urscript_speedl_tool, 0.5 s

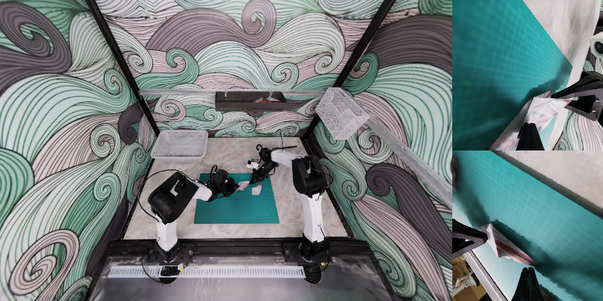R 156 779 404, -57 76 -31, 70 64 30, 0. L 69 775 375, 71 61 35, 55 -79 27, 0. Camera 800, 0 76 65, 100 0 0

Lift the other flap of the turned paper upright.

speedl(in_tool([0.000, -0.116, 0.013, 0.00, 0.00, 0.01]), a=5) # right
rq_move(255) # right
speedl(in_tool([0.000, 0.001, 0.000, -0.01, 0.01, 0.01]), a=5) # left
rq_move(255) # left
